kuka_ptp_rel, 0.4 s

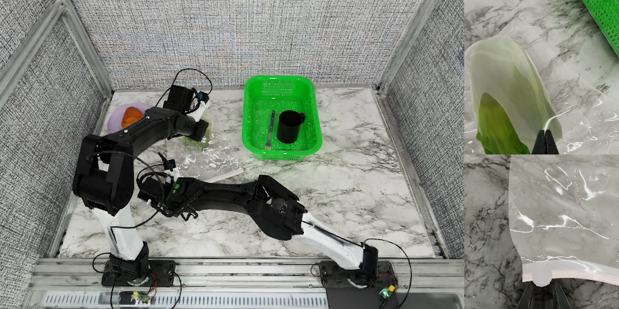R joints 72 147 123 -42 29 50, 252 219 14, 57 16 -80, 28 -96 0, 15. L joints -16 105 75 -25 7 10, 442 151 110, 51 -28 -81, -49 -87 0, 0. Camera -174 17 863, 56 3 -83, 1 -100 -3

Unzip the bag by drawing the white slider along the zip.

R: PTP_REL {A1 -3.49, A2 -12.63, A3 -23.12, A4 12.92, A5 -1.48, A6 -3.68}
R: GRIP(0.0)
L: PTP_REL {A1 -0.27, A2 0.01, A3 0.04, A4 0.05, A5 0.07, A6 -0.12}
